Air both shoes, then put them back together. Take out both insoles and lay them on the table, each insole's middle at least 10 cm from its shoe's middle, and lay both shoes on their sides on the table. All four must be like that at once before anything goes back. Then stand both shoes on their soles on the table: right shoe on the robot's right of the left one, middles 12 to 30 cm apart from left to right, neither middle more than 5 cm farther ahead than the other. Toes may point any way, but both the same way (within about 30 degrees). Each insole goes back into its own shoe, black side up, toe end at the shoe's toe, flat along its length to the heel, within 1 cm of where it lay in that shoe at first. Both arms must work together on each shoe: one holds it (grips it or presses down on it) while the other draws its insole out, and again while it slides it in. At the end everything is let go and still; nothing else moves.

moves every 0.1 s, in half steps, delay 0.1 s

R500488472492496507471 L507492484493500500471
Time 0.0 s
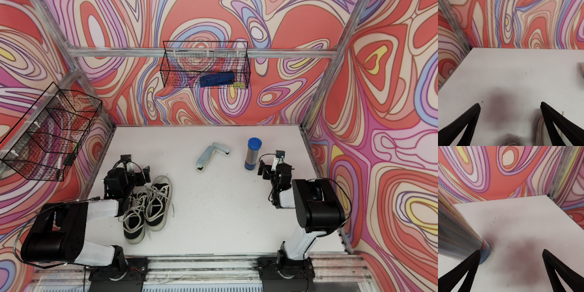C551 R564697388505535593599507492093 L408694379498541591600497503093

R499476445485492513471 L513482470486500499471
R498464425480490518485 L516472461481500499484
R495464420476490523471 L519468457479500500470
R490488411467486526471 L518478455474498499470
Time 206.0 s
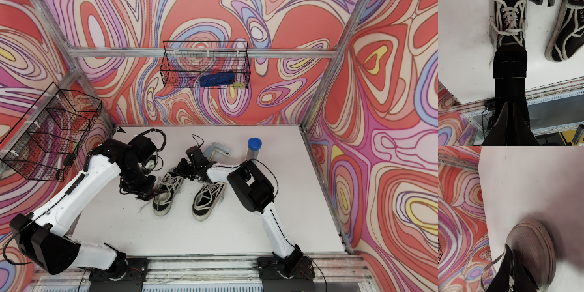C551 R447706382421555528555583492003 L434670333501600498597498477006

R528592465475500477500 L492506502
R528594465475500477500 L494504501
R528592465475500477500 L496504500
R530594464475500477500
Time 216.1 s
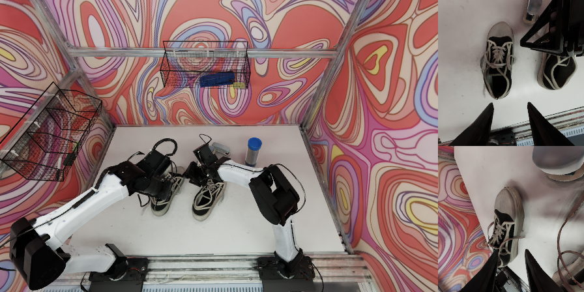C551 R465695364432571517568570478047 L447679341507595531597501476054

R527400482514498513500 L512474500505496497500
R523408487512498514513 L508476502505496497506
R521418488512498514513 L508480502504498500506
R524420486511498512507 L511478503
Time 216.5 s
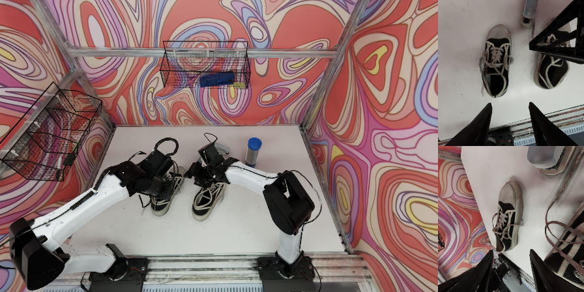C551 R470689359432571517568570478060 L449677340507595532597500477059

R518414492514498513500 L510476506506500499500
R513414495515498514500 L507480505
R511420496515498514500 L506484506
R512426497512498514500 L507484505
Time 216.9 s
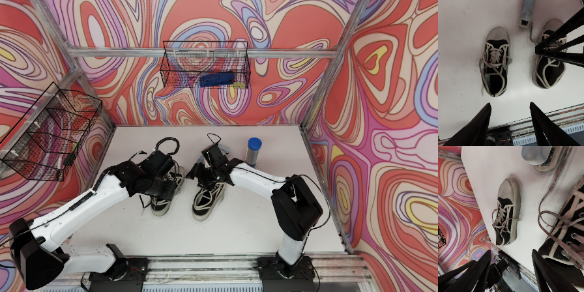C551 R473686356432571517568570478060 L450676340507594533597501476059

R511426498512498514500 L507484505
R511426498514498513500 L507484505
R509426499515498514500 L506486506
R505430501515498514500 L506486506
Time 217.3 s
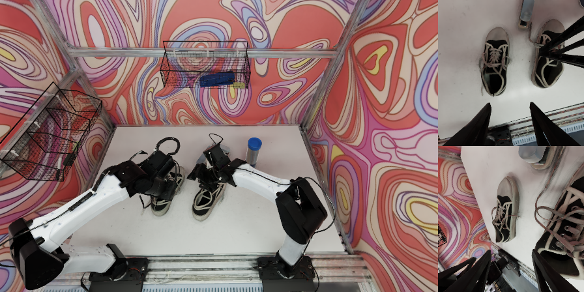C551 R474684354432572517568570478060 L451675340508594533597501476059

R501432506515498514500 L504488507
R501436509514498513500 L504490507
R501436509514498513500 L505490509
R499434510515498514500 L505490509
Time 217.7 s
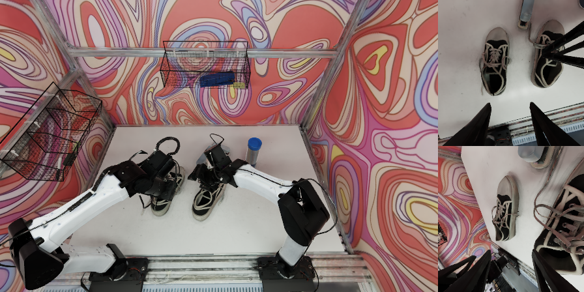C551 R475684354432572517568570478060 L451674340508594534597501476059

R499434510515498514500 L504492507
R497438511515498514500 L502498503
R496454509510498510500
R492474507507498508500 L500504500
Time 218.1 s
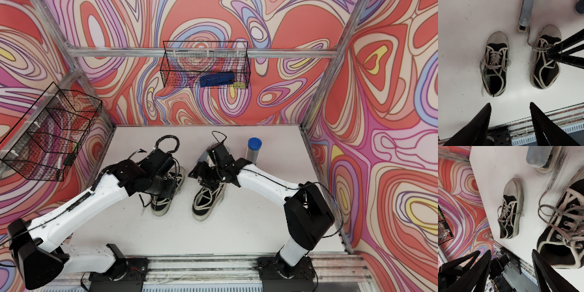C551 R476678354429568520565574482060 L451673341508593535597500477059

R492486507
R494490506
R496492505
R496494505
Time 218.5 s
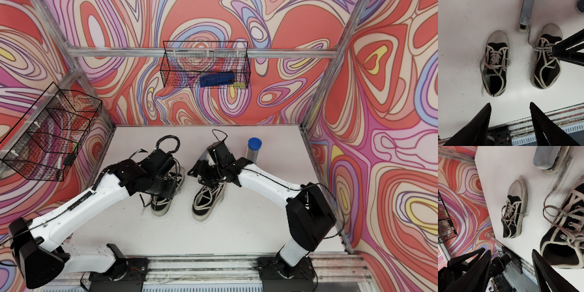C551 R475676355428566520564575483060 L451673341508594534597501477059

R499500503
hold
R500504500
R500504500
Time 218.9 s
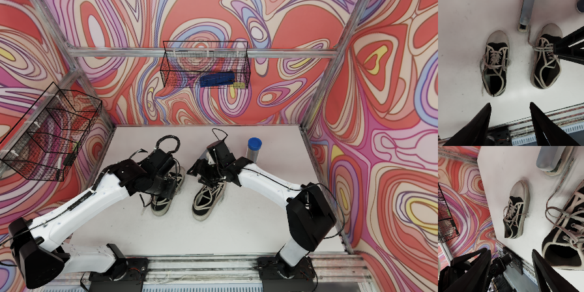C551 R475676355427566521564575484060 L451673341508594534597501477059

R500504500
R500504500
R500504500
R500504500
R500504500
R500504500
R500504500
hold
R500504500
R500504500
hold
R500504500
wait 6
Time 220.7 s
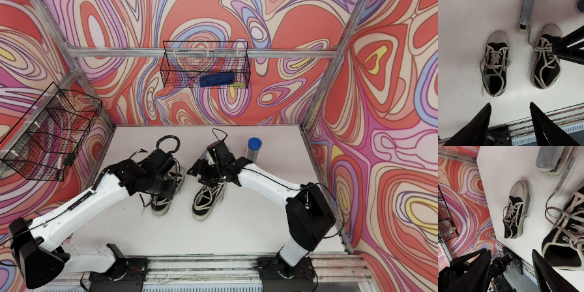C551 R475676355427566521564575483060 L451673341508594534597501477059

done
